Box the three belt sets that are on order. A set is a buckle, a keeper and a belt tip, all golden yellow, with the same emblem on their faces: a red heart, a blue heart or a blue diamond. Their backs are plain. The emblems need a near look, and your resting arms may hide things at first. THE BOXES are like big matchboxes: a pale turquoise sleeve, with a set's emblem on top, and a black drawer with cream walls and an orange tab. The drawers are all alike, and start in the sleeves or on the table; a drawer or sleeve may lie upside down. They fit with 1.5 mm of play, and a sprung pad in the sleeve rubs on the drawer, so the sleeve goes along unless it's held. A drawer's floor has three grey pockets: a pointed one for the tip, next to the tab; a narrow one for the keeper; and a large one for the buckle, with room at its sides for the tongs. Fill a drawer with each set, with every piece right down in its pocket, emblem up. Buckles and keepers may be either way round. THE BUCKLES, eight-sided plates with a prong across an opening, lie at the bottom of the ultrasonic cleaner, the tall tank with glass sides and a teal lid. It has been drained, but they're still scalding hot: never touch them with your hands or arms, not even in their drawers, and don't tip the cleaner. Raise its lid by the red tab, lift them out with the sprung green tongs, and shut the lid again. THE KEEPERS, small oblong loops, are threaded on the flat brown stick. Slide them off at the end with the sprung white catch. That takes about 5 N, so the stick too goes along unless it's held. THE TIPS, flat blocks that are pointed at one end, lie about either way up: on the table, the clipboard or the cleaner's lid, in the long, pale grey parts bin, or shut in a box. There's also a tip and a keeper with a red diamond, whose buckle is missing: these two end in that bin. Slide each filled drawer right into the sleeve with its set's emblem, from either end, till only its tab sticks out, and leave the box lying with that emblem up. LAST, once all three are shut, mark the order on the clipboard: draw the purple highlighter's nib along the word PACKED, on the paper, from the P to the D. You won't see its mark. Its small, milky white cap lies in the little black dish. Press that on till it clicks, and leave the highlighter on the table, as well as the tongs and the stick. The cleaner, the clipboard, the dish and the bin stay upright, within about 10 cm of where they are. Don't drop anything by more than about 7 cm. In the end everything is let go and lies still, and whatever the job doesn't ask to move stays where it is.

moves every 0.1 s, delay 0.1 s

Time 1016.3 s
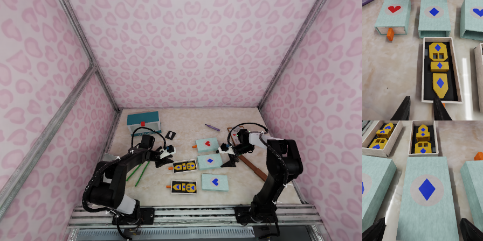C551 R560711346423562486485504599091 L490708344578561515516503401029

R497501503503501500500 L488511477497502499500
R497501501 L490509480497502499500
R497500501 L492508481497502499500
R497500500 L493509481497501499500
R497500500 L493508481497501499500
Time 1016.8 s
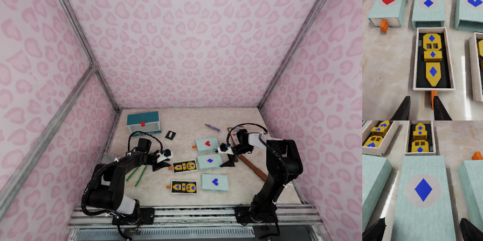C551 R559712347423563488486502599091 L486711340578561514515503401029

R497500500 L492508482497501499500
R497499500 L493507484497501498500
R498499500 L495506485497501498500
R499498500 L497505485496501498500
R499498500 L499504487496501498500
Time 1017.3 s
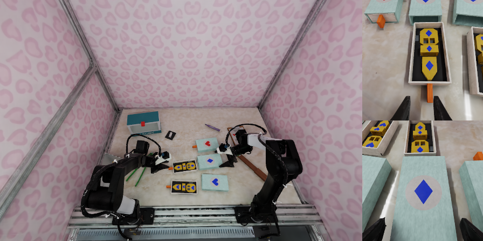C551 R558713347423563488486502599091 L484712338578561514515504401029

R500497501 L499503487496501499500
R500497501 L498503487496501499500
R500497501 L498504487496501499500
R500499500 L499503489496500499500
L499503493497500499500
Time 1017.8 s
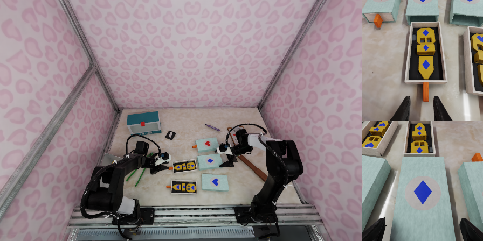C551 R558712347423563489486501599091 L484713336578561512514502401029

L500501497
hold
hold
hold
R500503500 L504507500
R500507501 L507512501500501500500
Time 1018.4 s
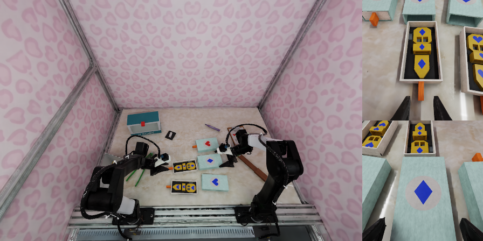C551 R558712347423563489486501599091 L484713335579561512514500401029

R500508500 L508512502
R500509500 L508513505
R500511500 L508512505
R500511500 L507512505
R500512500 L506511505
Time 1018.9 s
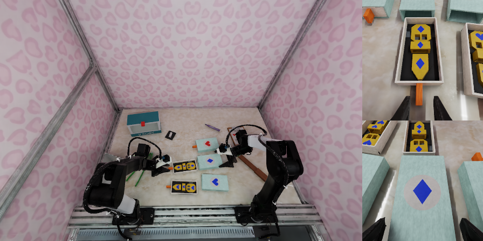C551 R558713348423563490486499599091 L485717335579560511514500401029

R501514500 L506511506
R501516499497501500500 L505512505
R502517499497501500500 L505512504500500501500
R502514499 L504509504
R502511500 L503506504
